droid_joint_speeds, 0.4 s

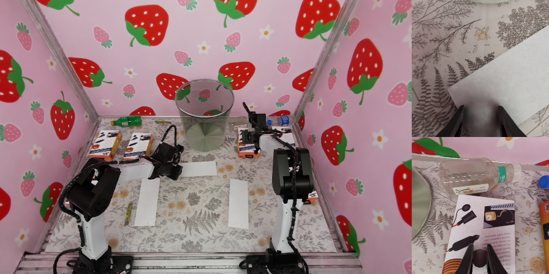R joints 3 121 85 -13 0 0, 547 -276 83, 67 4 -74, 5 -100 0, 18. L joints -30 113 65 -11 0 0, 392 81 19, 44 -25 -86, -49 -87 0, 42. Camera -116 -57 885, 63 0 -77, -1 -100 0

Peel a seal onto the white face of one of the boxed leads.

[0.00, 0.00, 0.00, 0.00, 0.00, -0.01, 0.87, 0.00, 0.00, 0.00, 0.00, 0.00, 0.00, 0.55]
